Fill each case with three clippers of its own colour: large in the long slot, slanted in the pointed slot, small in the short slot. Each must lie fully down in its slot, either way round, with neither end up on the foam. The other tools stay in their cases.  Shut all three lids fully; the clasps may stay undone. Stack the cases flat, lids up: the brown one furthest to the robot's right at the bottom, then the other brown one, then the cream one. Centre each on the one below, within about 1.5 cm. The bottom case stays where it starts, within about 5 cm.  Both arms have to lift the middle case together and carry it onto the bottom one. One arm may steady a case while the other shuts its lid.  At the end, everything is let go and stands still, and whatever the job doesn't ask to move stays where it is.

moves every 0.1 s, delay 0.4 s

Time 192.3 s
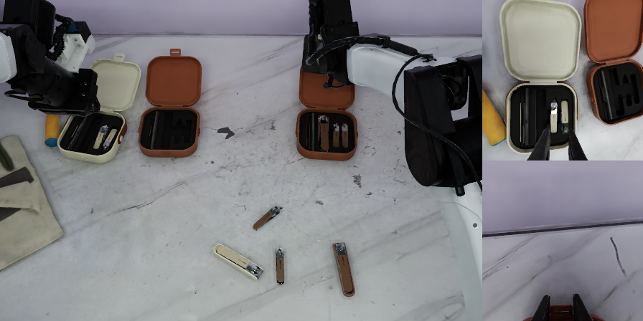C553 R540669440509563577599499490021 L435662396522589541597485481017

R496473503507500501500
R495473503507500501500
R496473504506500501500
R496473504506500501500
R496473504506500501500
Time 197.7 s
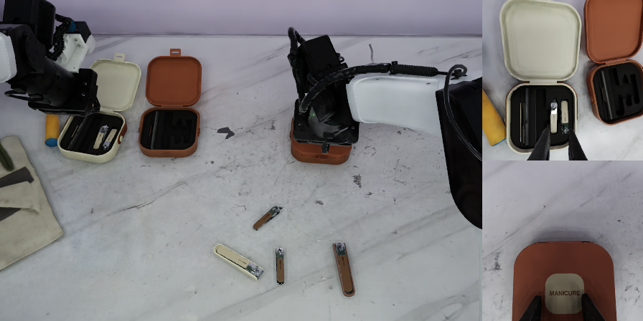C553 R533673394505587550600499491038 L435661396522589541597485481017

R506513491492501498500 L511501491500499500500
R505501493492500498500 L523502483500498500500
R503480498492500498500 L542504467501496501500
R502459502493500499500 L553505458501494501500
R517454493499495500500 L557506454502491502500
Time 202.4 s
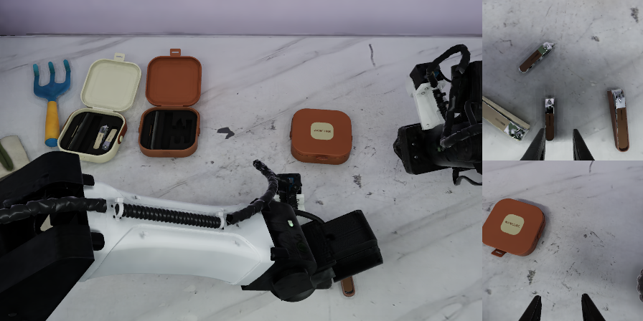C553 R564657373484578561597500525038 L517671332507586551600492499026

L496502499
L495509502499499503500
L494517504499498505500
L494522504498498506500
L495522504498498506500
L498514502499499504500
L500508502499499503500
L503502502
L504499502
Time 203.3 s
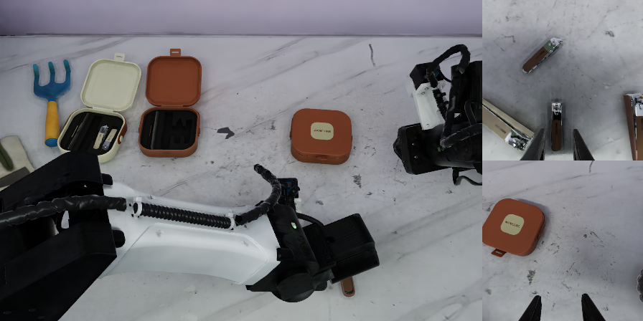C553 R564657373484578561597500525038 L514677333501587550600498501026

L504497502
L504496502
L504496502
L504496502
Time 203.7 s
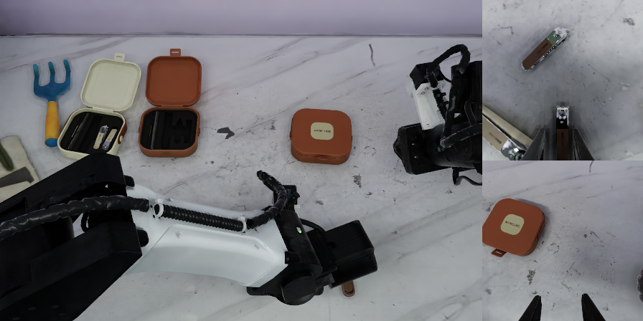C553 R564657373484578561597500525038 L513681333498587549600502502026

L503496502
L503497502
L503497501
L502498501
L502498501
L502498501
L502498501
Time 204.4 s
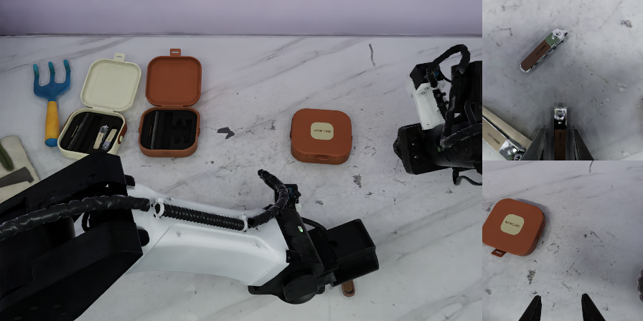C553 R564657373484578561597500525038 L514680333498587549600501502026

L502498501
L502499501
L501500500
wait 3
L500500500500500500480
L500500500500501500480
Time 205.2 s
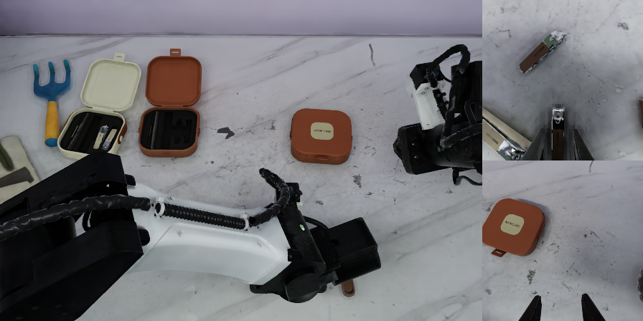C553 R564657373484578561597500525038 L514680333498587549600501502026

L500500500500501500490
hold
hold
hold
hold
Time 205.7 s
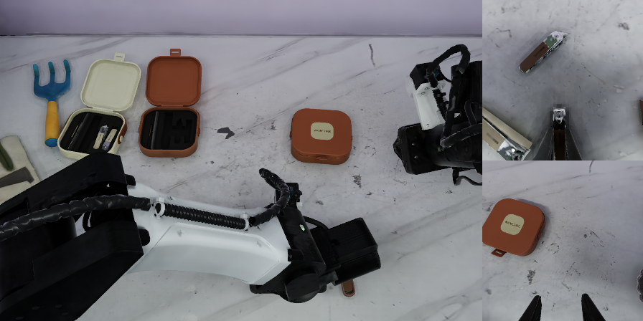C553 R564657373484578561597500525038 L514680334498587549600501502011

hold
L499487500
L499475499
L493460511500500498490
L487446523501500496490
L475451542501500494490
L468464554500501493490
L464482558498503493490
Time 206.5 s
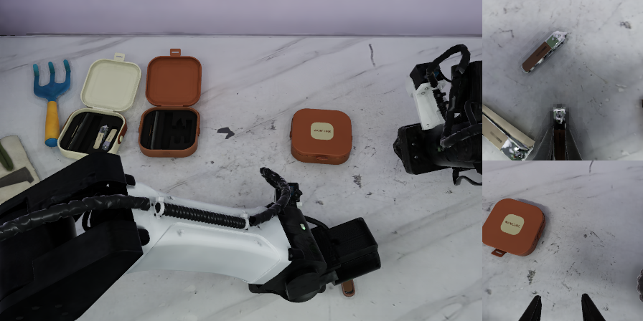C553 R564657373484578561597500525038 L514679333497587549600503502011

L464493557497505494490
L470494555498507492490
L475489557500508490490
L477486558501509489490
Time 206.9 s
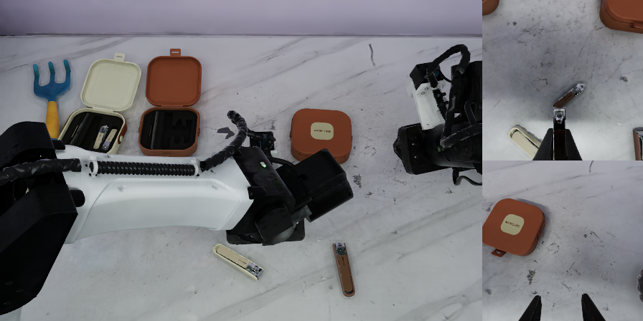C553 R564657373484578561597500525038 L504667349497587550600499507011

L477485560501509488490
L479484563502509488490
L481486566502508488490
L486498558502509490490
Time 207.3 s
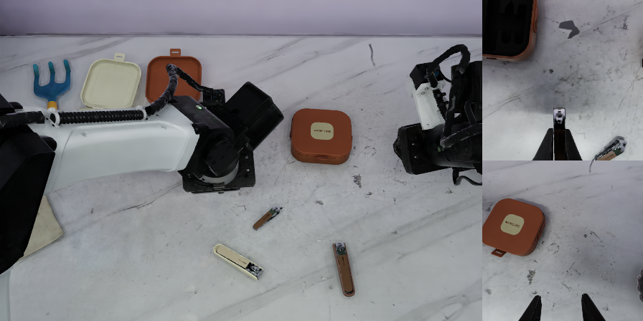C553 R564657373484578561597500525038 L488668368498589546600497509011

L489507549501509491490
L500515529501508492490
L510517517502508493490
L517508508503507494490
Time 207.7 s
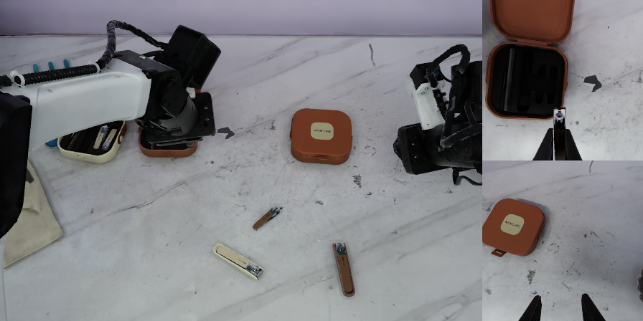C553 R564657373484578561597500525038 L475665389505589546599490509011

L517502506503506494490
L514499504503504495490
L513499503502504495490
L512500502502503496490
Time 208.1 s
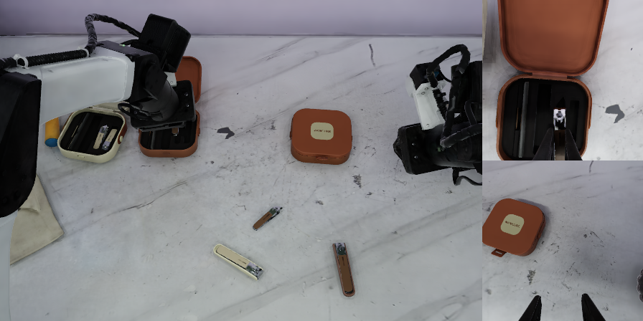C553 R564657373484578561597500525038 L469671398508589544599487507011

L512500501501503496490
L512500501501503496490
L512501501501503496490
L512500501501503496490
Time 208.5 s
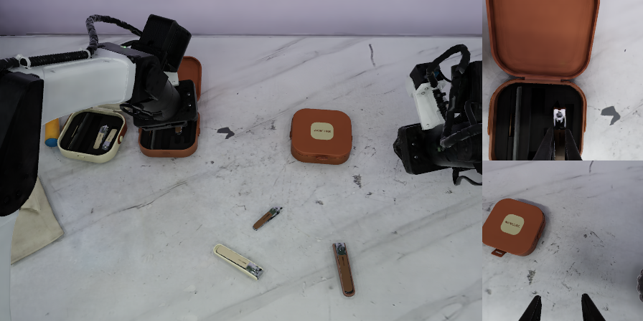C553 R564657373484578561597500525038 L470671399510589545599486505011

L512500501502503496490
L512501501501503496490
L512500501501503496490
L512500501501503496490
L512500501501503496490
L512500501501503496490
L512500501501503496490
L512500501501503496490
L511500501501503497490
L508500501501502498490
L505500501
L502500501
hold
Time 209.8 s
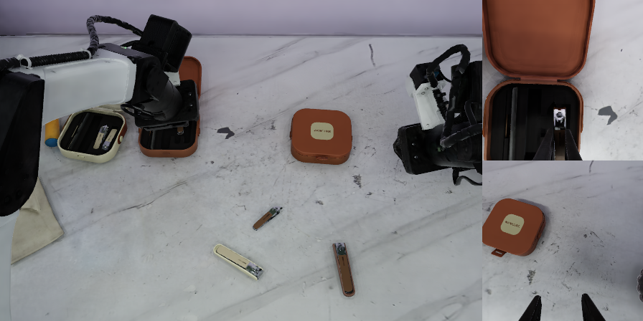C553 R564657373484578561597500525038 L471671399512588545599484504011

hold
hold
L503504500500501500490
L505508500499503500490
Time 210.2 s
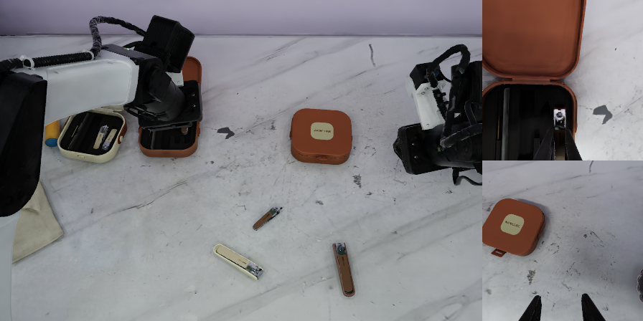C553 R564657373484578561597500525038 L473671399514588546598483503011

L505510499
L503510499498502501490
L502504500
hold
L501498501
L501497501
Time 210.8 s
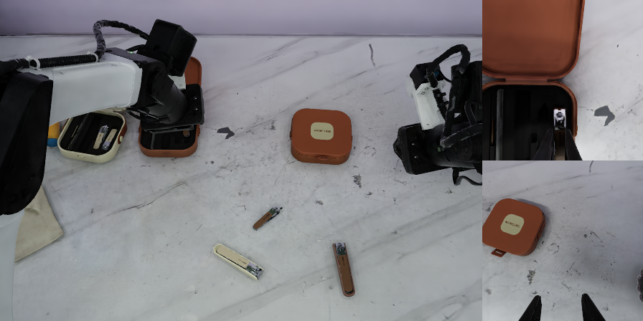C553 R564657373484578561597500525038 L474674399514588544599483501011

L501497501
L501497501
L501497501
L501497501
L501497501
L501497501
L501497501
L501497501
L501497501
L500497501
L500497501
L500498501
L500498501
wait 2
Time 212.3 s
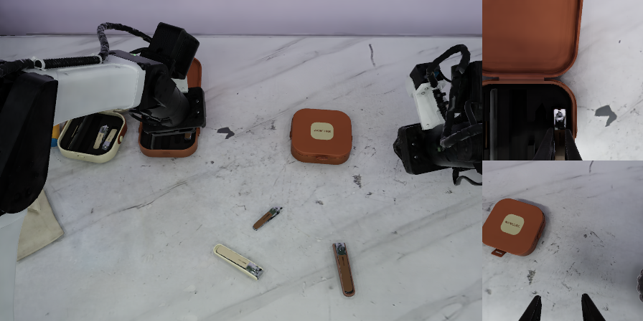C553 R564657373484578561597500525038 L474675399514589544599484501011

hold
L499506498499500500490
L498513497497500501490
L497518494495500502490
L496521491494500502490
L495519489494500502490
L494519486493500503490
L488521485492499504490
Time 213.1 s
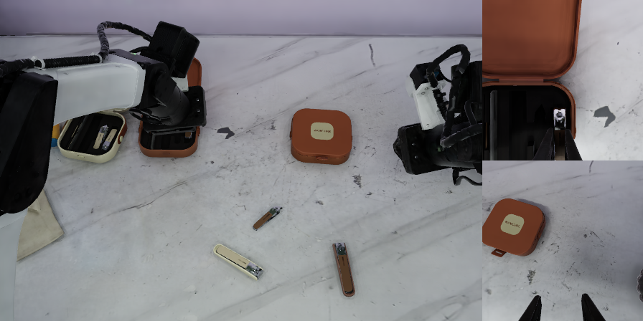C553 R564657373484578561597500525038 L474675399514589544599484501011

L483524484491497505490
L480524485491497506490
L479525486491496506490
L479526485491496507490
L477526486491496507490
L478526486491496507490
L479525486492496507490
L482520488493497506490
L482520488494497506490
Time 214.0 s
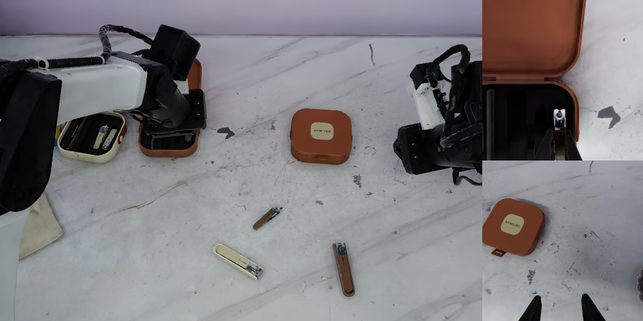C553 R564657373484578561597500525038 L474677399514589543599484501011

L483520488493497506490
L483520488493497506490
L483520488494497506490
L483520488494497506490
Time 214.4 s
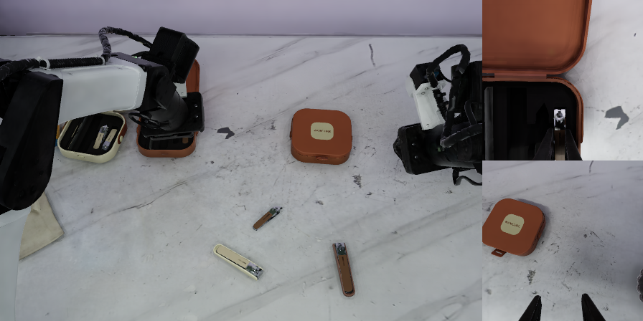C553 R564657373484578561597500525038 L473678398512590541599486502011

L483520488493497506490
L483520488493497506490
L483520488493497506490
L483520488493497506490
L483520488493497506490
L483519489494497506490
L484519490494497505490
L485519490494497505490
L485518489494497505490
L485518489494497505490
L485518489494497505490
L485518489494498505490
L486518489494498505490
L486518489494498505490
L486518489494498505490
L486518489494498505490
L497501499500499501514
L507483508506501497507
L507471508506501497505
L510458506505502496500
L516444498506506496500
L524431492508511496500
L539438474511521496507
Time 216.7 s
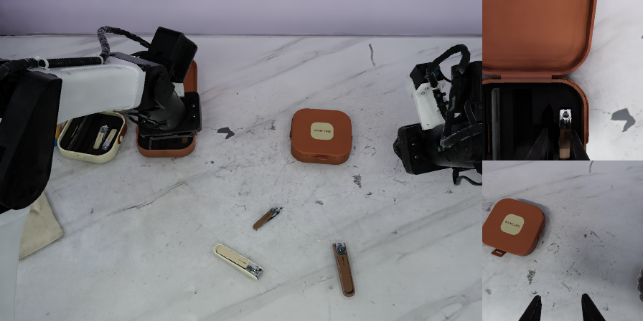C553 R564657373484578561597500525038 L471678398510590541599488503019

L555450459514530496507
L565468446514536497509
L568480444514538497505
L568481450515539495508
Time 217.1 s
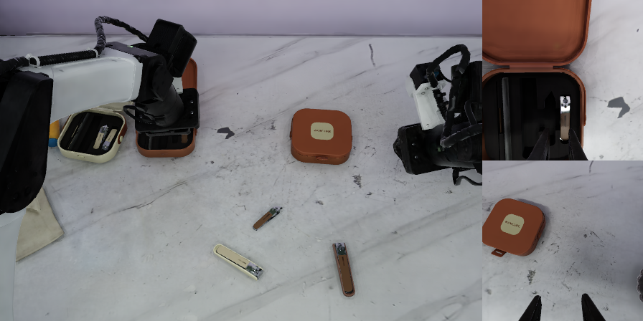C553 R564657373484578561597500525038 L471673395509592539599490500019

L568477453516538494506
L568474456517538492508
L568474456516537491505
L554484470514528490500
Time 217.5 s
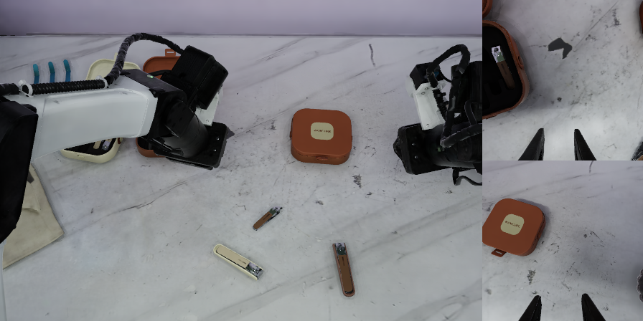C553 R564657373484578561597500525038 L485671374517592536594495467029

L541492484512519489500
L528488498510511488500
L523483506508506488500
L522479508507505489500
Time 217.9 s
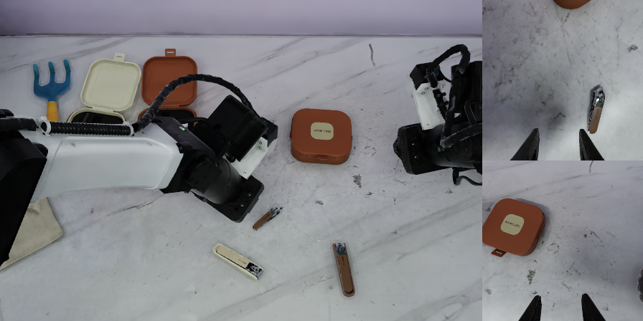C553 R564657373484578561597500525038 L501674356528590533576501435038

L520479506506504490500
L519481504505504490500
L518481504504503490500
L518481504504503490500
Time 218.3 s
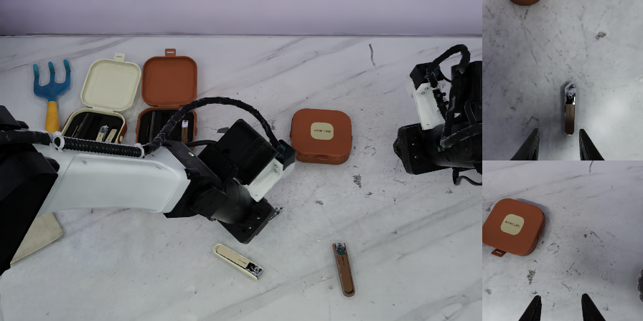C553 R564657373484578561597500525038 L505676352532588534569502427038

L518481504504503491500
L518482503504503491500
L518481503504503491500
L517481504504503491500
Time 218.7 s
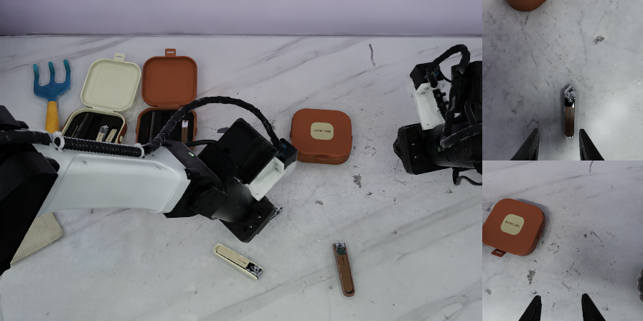C553 R564657373484578561597500525038 L505676353533588534568503427038

L517481504504503491500
L517482504504503491500
L518481504504503491500
L518481504504503491500
L518481504504503491500
L518481504504503491500
L517482504504503491500
L516482504504503491500
L513484504504502493500
L510485503503502494500
L509486503503501494500
L508486503503501495500
L508486503503501495500
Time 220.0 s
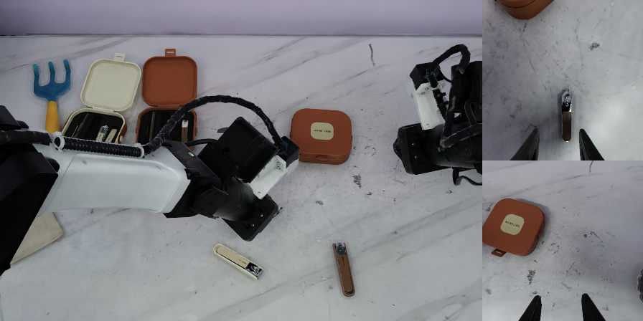C553 R564657373484578561597500525038 L506675353536587535568501427038

L508487502502501495500
L508487502502501495500
L508487502502501495500
L508487502503501495500
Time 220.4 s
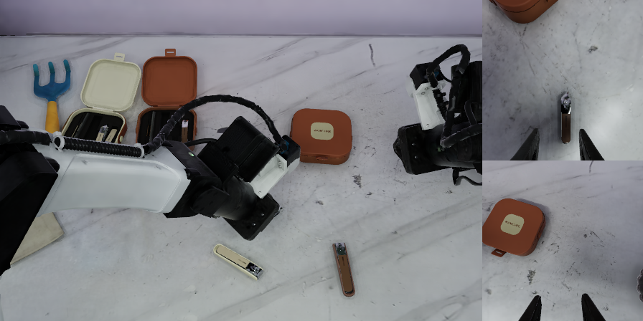C553 R564657373484578561597500525038 L507675354537586535568501426038

L508487502503501495500
L507487503502501496500
L506488502502501496500
L506488502502501496500
L506488502502501496500
L505488502502501496500
L505488502502501496500
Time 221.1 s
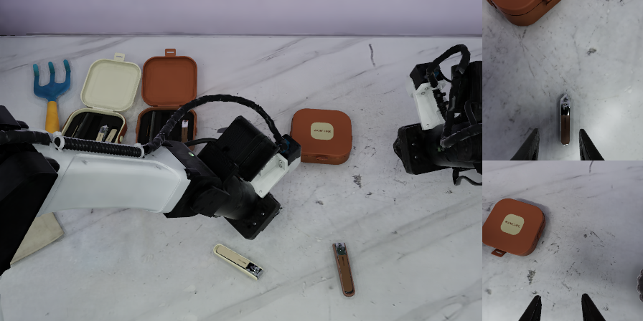C553 R564657373484578561597500525038 L508675354538586535567500426038

L508496503501501498500
L511503504500500499500
L511509504499500500500
L509515504498500502500
L506514501
L506510500499500501500
L506503500
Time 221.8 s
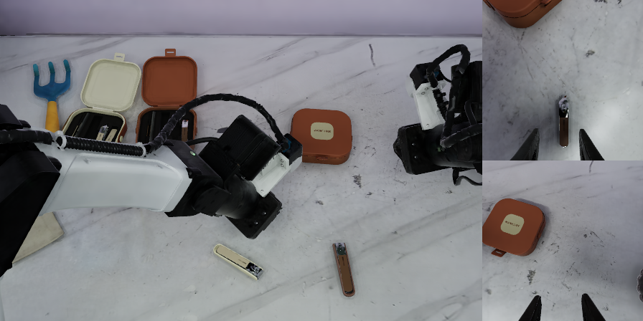C553 R564657373484578561597500525038 L509675354538586535567500426038

L506500501
L506498501
L506498501
L506498501
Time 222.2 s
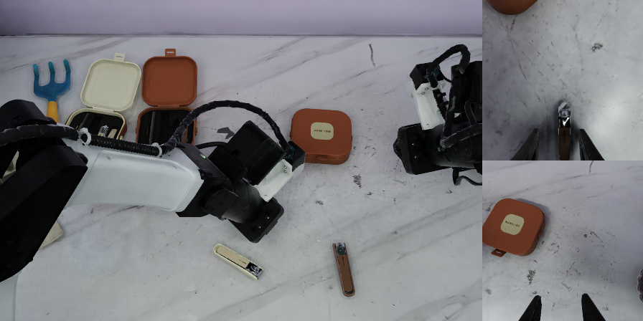C553 R564657373484578561597500525038 L509680354535588532567500426038

L506498501
L506498501
L506498501
L506498501
L505498501
L503499501
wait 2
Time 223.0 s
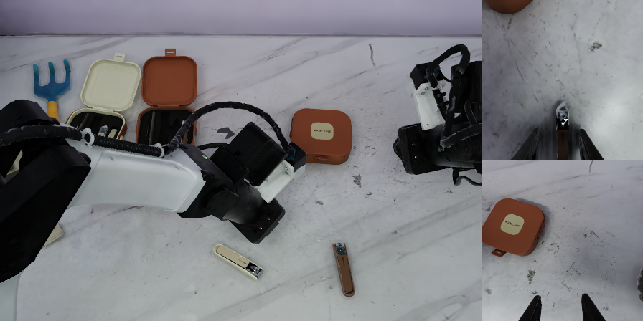C553 R564657373484578561597500525038 L510681354536588532567500426038

hold
hold
L499500500500500500468
L499500500500500500468
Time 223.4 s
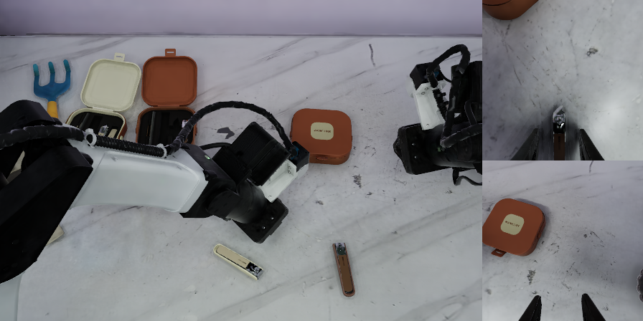C553 R564657373484578561597500525038 L511680354536587532567500426038

L499500500500500500484
hold
hold
hold
hold
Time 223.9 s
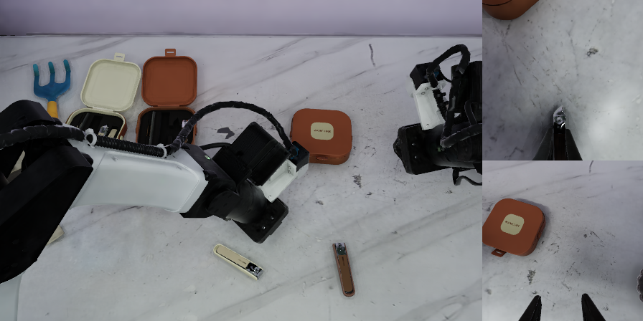C553 R564657373484578561597500525038 L511680354536587532567500426011

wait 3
L499485500
L499471500
L486458514499493499490
L474448528499485497490
L456456544498475495490
L441473554496468494490
L435489555493465495490
L436494554493464494490
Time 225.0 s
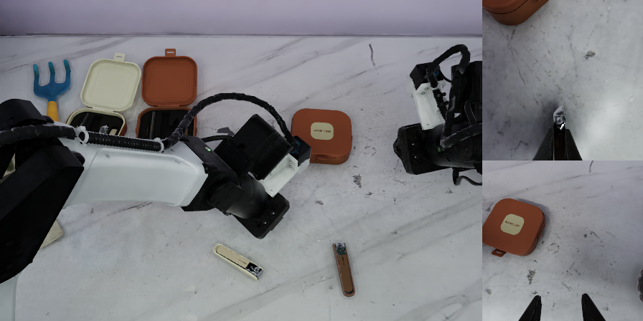C553 R564657373484578561597500525038 L510675356536588533568499427011

L441494555494464493490
L442499555493464494490
L445508549492466495490
L448514544493469495490
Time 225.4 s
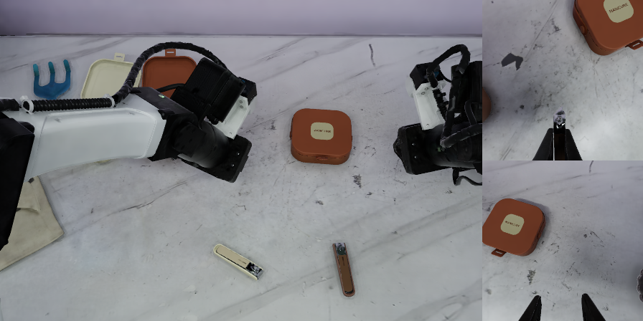C553 R564657373484578561597500525038 L493666375529586542588493453011

L465523524494478497490
L480529509495487499490
L492521501497494501490
L499512499
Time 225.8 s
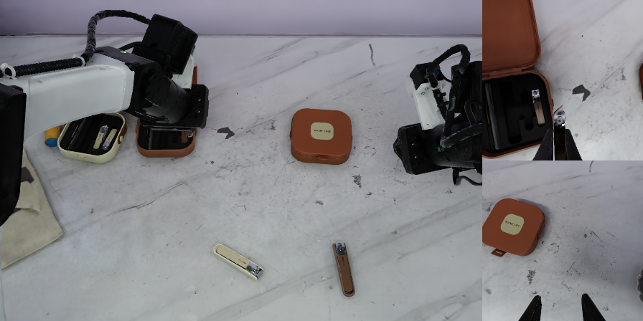C553 R564657373484578561597500525038 L476665395520586548598484488011

L499506498
L499506497
L499507496
L498507496
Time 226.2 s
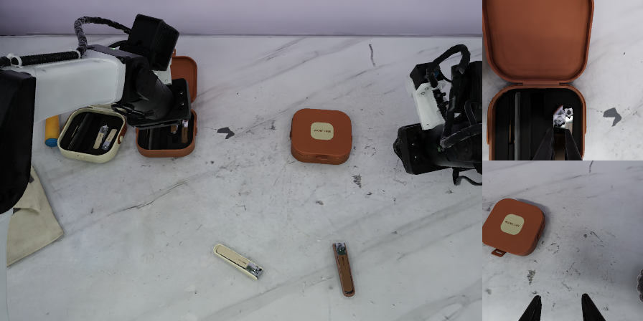C553 R564657373484578561597500525038 L468671400515587546598482503011

L498507496
L498507496
L498507496
L498507496
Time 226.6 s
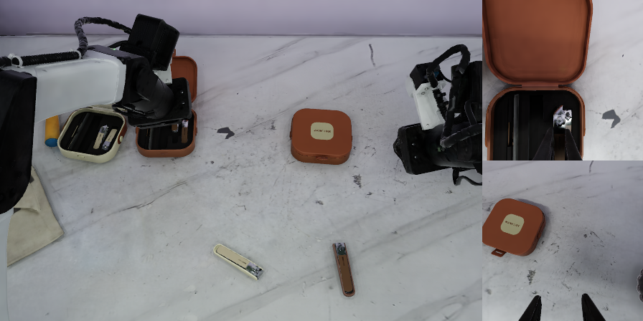C553 R564657373484578561597500525038 L469671401515587547598481503011

L498507496
L498507496
L498507496
L498506496
L498505497
L498504497
L499504498
L499504498
L499503498
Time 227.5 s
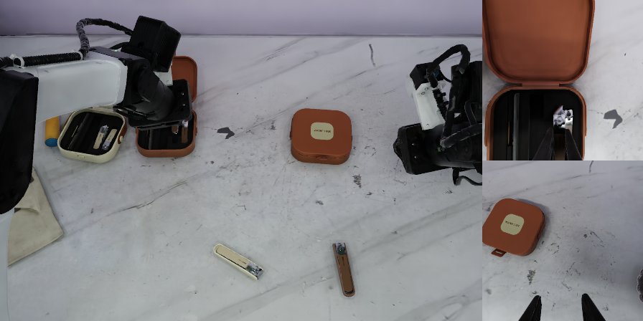C553 R564657373484578561597500525038 L468672400514587547598482504011

L499503498
L499504498
L499503498
L499504498
L499503498
L499504498
L498513496497500501490
L498522494495500502490
L497526491493500502490
L496526489492500503490
L496518487493500502490
L495513486493500502490
L491514485493499503490
L487516483492498504490
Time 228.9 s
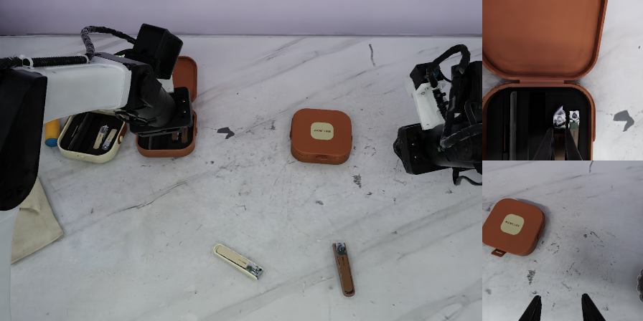C553 R564657373484578561597500525038 L468677399513589544599484504011

L484517484492497505490
L482518485492497505490
L482518484492497506490
L482518484492497506490
L483518484491497506490
L483518484491497506490
L483518484491497506490
L483519484491497506490
